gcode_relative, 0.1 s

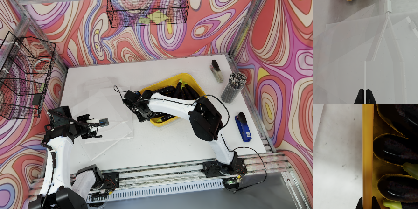R 293 43 64, 28 -1 -96, 34 -93 11, 10. L 245 278 133, 53 -40 -75, -84 -14 -52, 1. Camera -114 14 865, 50 -3 -86, -10 -99 -3

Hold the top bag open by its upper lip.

T1 G91 G1 X-5.2 Y0.5 Z0.0 A0.0 B-0.1 C-1.1 S0.0
T2 G91 G1 X9.4 Y-0.9 Z10.1 A-0.4 B1.4 C1.4 S0.0
